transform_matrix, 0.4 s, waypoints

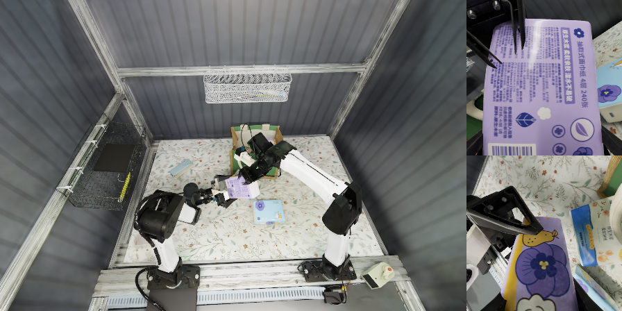R 319 16 209, 3 53 -85, 60 -69 -41, 47. L 313 60 162, 28 -96 3, -72 -23 -65, 90. Camera -101 66 903, 62 -1 -78, -4 -100 -1
right matrix: 0.801 0.597 0.035 0.319 0.491 -0.690 0.532 0.016 0.341 -0.409 -0.846 0.209; gripper: 0.047
left matrix: -0.634 -0.720 0.283 0.313 -0.164 -0.232 -0.959 0.060 0.756 -0.654 0.029 0.162; gripper: 0.090

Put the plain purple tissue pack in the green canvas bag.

right matrix: 0.795 0.605 0.041 0.318 0.490 -0.680 0.545 0.008 0.358 -0.413 -0.838 0.217; gripper: 0.034
left matrix: -0.622 -0.729 0.286 0.297 -0.172 -0.229 -0.958 0.109 0.764 -0.645 0.017 0.158
